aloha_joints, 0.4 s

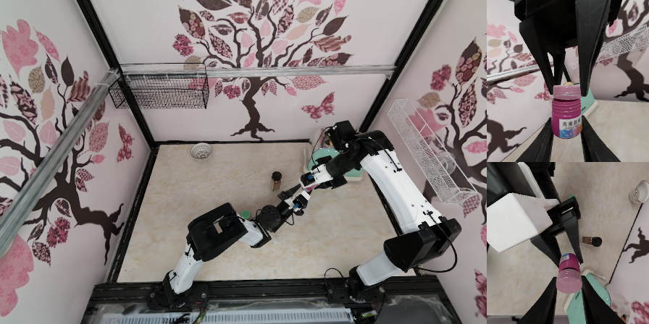R joints 15 91 102 -87 -18 -97, 286 -172 273, 13 36 -92, 89 36 27, 34. L joints -59 121 56 81 -11 24, 296 -151 223, 63 -73 27, -63 -68 -37, 32. Camera -125 74 890, 64 -1 -77, -2 -100 -1
[-1.024, 2.115, 0.972, 1.418, -0.191, 0.425, 0.36, 0.268, 1.581, 1.773, -1.520, -0.317, -1.693, 0.38]

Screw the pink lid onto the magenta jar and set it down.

[-1.023, 2.134, 0.974, 1.421, -0.186, 0.430, 0.23, 0.268, 1.581, 1.773, -1.520, -0.317, -1.693, 0.22]
